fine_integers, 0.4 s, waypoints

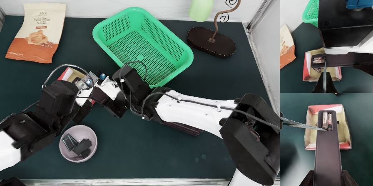R 312 79 79, 36 61 -70, 86 -50 0, 46. L 297 153 148, 78 -17 -61, -49 -76 -42, 4. Camera -7 6 728, 47 -5 -88, -1 -100 5
31177,7932,7860,-22465,-12912,-9381,4646,29732,15263,14823,-24906,10049,-13088,368

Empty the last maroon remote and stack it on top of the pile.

31171,7961,7806,-22344,-12943,-9413,131,30925,16569,15904,-27476,8729,-12467,0
